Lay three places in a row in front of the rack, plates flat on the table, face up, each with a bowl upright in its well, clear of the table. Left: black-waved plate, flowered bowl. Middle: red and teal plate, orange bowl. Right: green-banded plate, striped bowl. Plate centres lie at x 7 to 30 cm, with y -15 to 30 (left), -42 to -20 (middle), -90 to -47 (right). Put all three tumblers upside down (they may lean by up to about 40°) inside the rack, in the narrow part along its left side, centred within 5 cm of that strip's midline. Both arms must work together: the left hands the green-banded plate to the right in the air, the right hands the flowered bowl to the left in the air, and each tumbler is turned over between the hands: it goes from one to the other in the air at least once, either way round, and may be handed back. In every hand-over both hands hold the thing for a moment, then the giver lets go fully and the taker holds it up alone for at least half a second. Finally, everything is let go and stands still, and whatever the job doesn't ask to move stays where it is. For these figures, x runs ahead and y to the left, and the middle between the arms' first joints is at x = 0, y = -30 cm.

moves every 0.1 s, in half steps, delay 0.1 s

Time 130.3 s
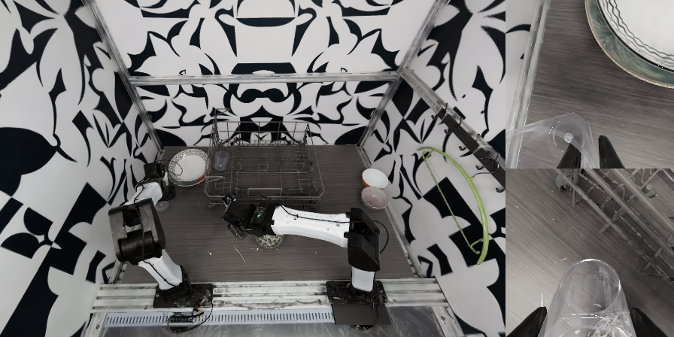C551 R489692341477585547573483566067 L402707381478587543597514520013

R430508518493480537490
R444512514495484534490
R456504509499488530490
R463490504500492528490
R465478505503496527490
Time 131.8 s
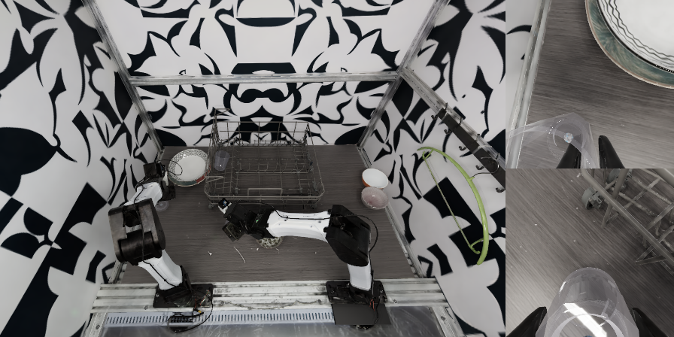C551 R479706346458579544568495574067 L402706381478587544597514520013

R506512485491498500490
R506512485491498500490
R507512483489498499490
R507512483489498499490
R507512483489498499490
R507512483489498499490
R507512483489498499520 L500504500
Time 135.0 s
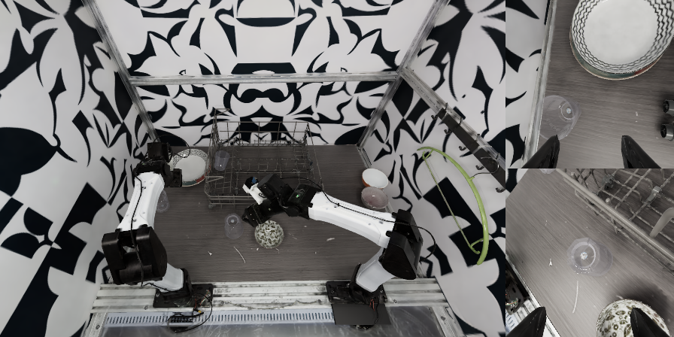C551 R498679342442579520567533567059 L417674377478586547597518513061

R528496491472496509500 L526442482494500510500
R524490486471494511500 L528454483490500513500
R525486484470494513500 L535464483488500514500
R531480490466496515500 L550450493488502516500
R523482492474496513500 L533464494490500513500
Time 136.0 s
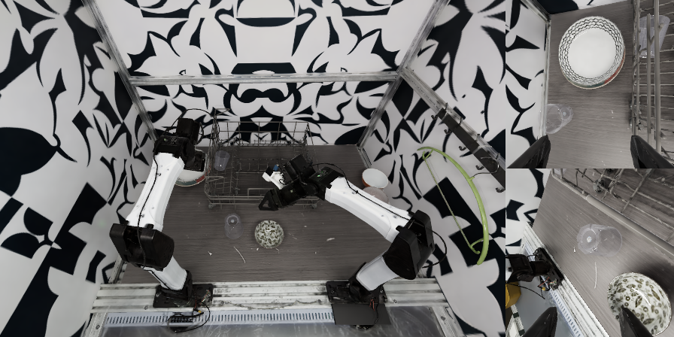C551 R511671345430571498562563548050 L440653383473582550596529502070

R520476486471492516500 L537500516494498522500
R527470492469492519500 L550500530498500524500
R521480496473494515500 L540504523495500520500
R518486492471492516500 L533510523496498519500
R518488489466492515500 L534510526498496520500
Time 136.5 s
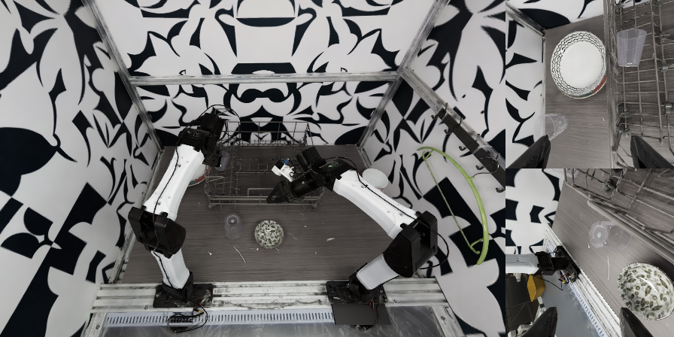C551 R517665346423563490555574539050 L452652388469580552593537498070

R525484496462492518500 L547514535500498521500
R518490496469494515500 L538516526498498520500
R518486492468492516500 L535528524496496516500
R519484490464492519500 L531532527497494514500
R527476497462494522500 L541534537500494512500
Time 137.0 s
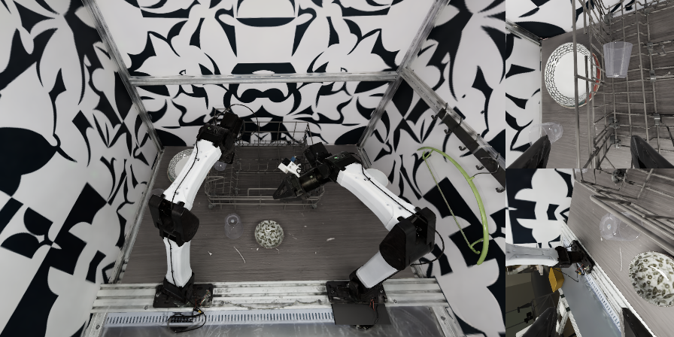C551 R522661347418555481549583527050 L462655395466578553591542498070

R521486496468494516500 L532532525498496512500
R509494489475494511500 L525548521496494507500
R497500485483492509500 L518558521496490503500
R494502490486494508500 L520568530497488498500
R494504494489496508500 L520584541497492498500
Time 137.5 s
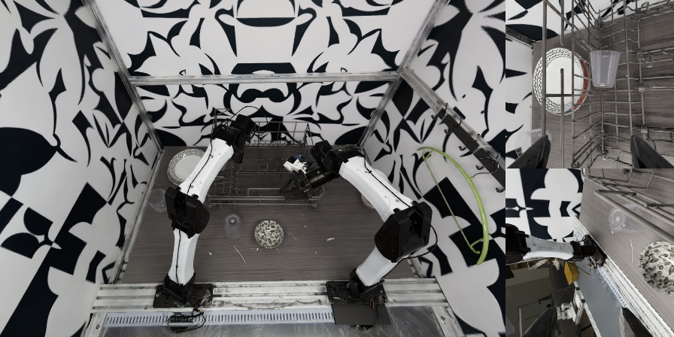C551 R525658347415547476544588518050 L470662401465578552591542499070

R493506496490496506500 L517590547
R494506499491498504500 L511582545
R497506498494498503500 L497584546500502504500
L489582549498506508500
L480580548496506511500
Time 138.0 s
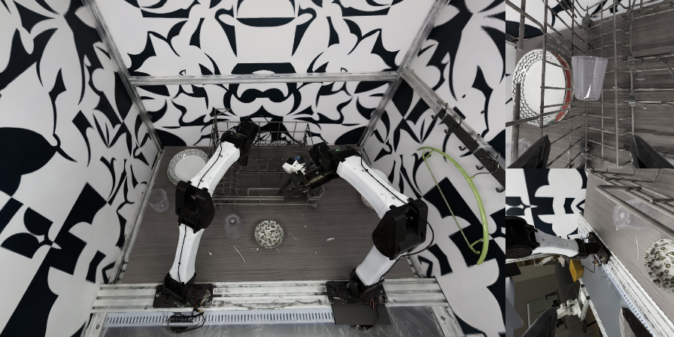C551 R525658346415544472541590515050 L473676409465578552592540501070

L483560539497506510500
L483552530496506511500
L485546523496508511500
L485546523495508513500
L479550520493506512500
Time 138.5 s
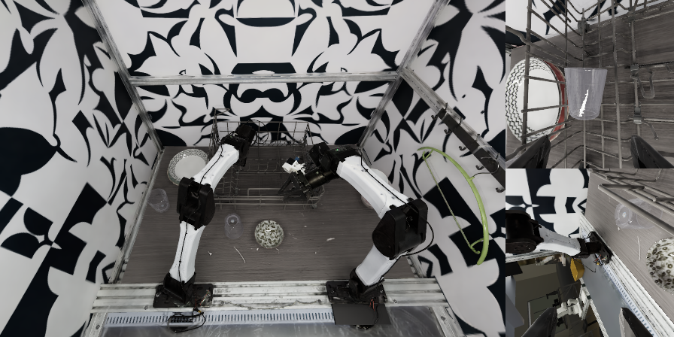C551 R524658346414543472540590515050 L472683415465577554591542498070

L481550517493504512500
L481546513493504512500
L482544511493504512500
L482542511493504512500
L480542512493502512500
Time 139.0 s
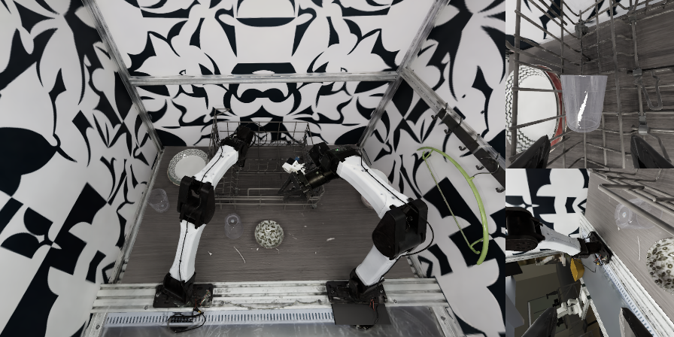C551 R524658346414543472540590515050 L471687418465576555590544496070

L480540507491502511500
L482536504492500509500
L484530500492500509500
L485528498492500509500
L485528498492500509500
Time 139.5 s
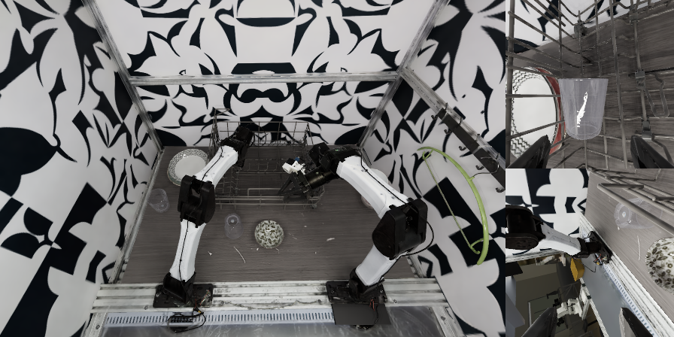C551 R524658346414543472541590515050 L470689420465576555589545495070

L485528498492500509500
L486524497493500508500
L488516498496500507500
L492506498
L497498501
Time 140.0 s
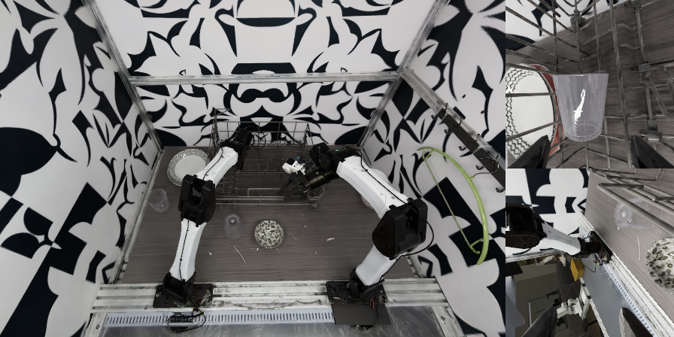C551 R524658346414543472541590515050 L468693419463577552588548492070

L499496502
hold
hold
hold
L493508492489494503491
L486516485478486506491
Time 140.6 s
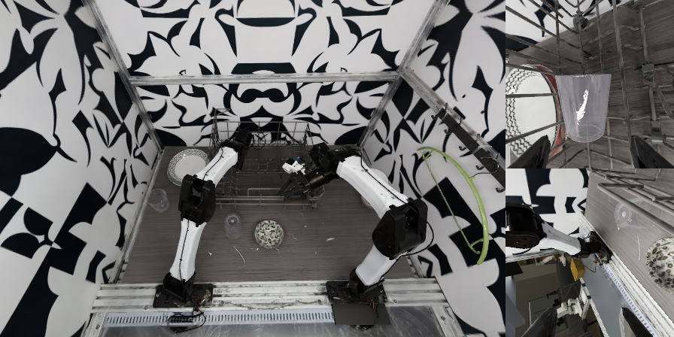C551 R524658346414543472541590515050 L468693420462576553587549493068

L478524483471484507494
L471530474468482507500
L469522466474486506500
L473518471481488505500
L479512477487492502500
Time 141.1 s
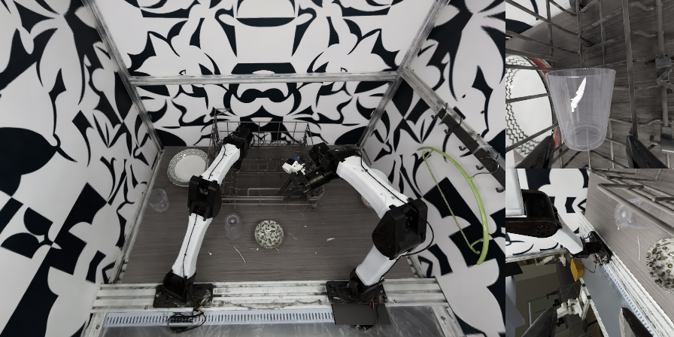C551 R524658346414543472541590515050 L465698420456580540586551492061

L485510489493494501500
L488508493496496500500
L489510496
L490512497
L491516500
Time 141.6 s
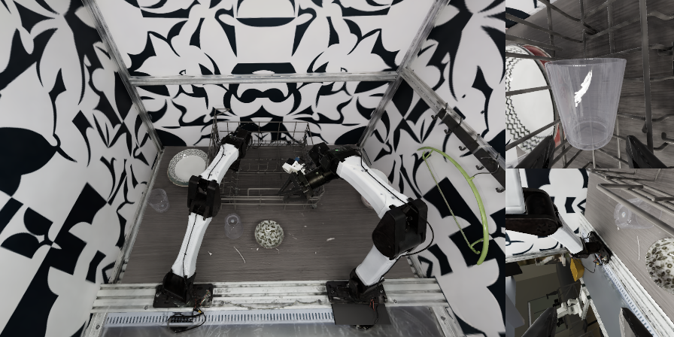C551 R524658346414543472541590515050 L463699419454581537585552492061

L493516501
L495512502
L497508498
L499506497
L499506497
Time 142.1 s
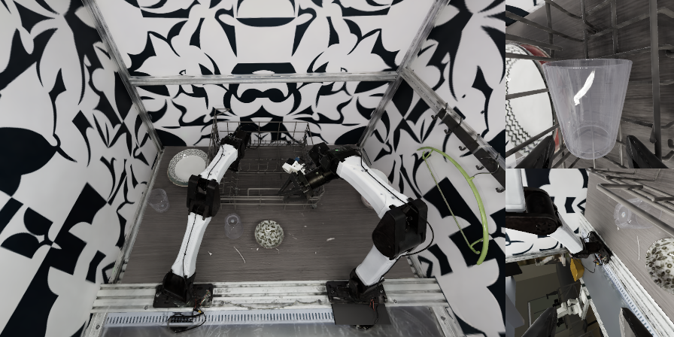C551 R525658346414543472541590515050 L462701420454581537585552493061

L499502497
L499502497
L499502497
L499502497
L500502496
L502502497
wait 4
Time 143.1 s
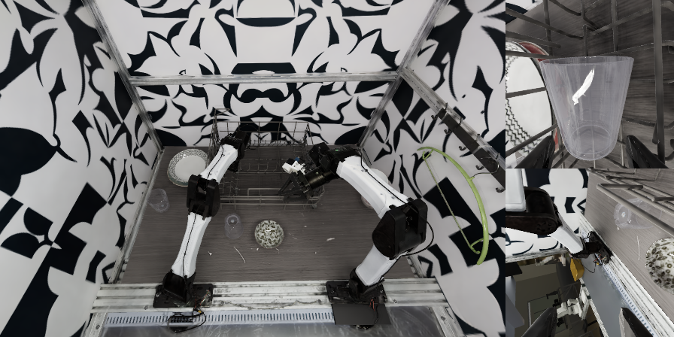C551 R525658346414543472541590515050 L461702419454581536585552493061

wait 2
L497506505
L493512508503500499500
L493514508
L492516509
L491512511
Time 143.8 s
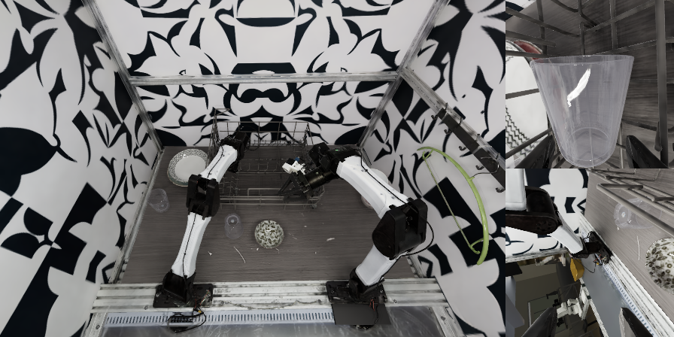C551 R525658346414543472541590515050 L461704419454582535585552492061

L493508512505502498500
L494514510
L494514510
L497510510
L498510508
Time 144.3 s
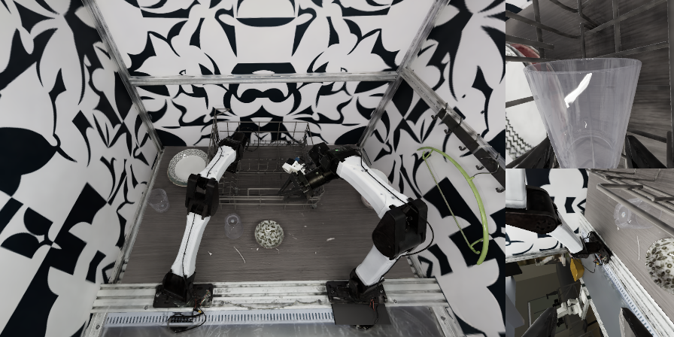C551 R525658346414543472541590515050 L460705420454581536585552491060

L496510507
L496508507505498496495
L496508507505498496495
L497506505504498497490
L500506504504498497490
